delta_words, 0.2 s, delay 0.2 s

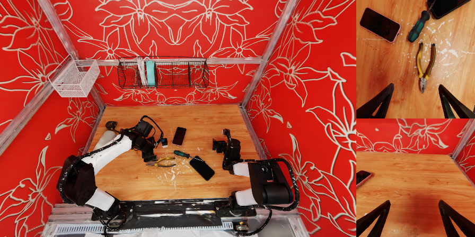R 270 785 498, -5 41 91, 100 -3 7, 93. L -131 760 396, 37 92 14, 20 7 -98, 86. Camera 866, 0 76 65, 100 0 0

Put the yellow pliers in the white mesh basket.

L right 19 down 16 near 15 tipnear 4 cw 6 tipleft 2 close 1
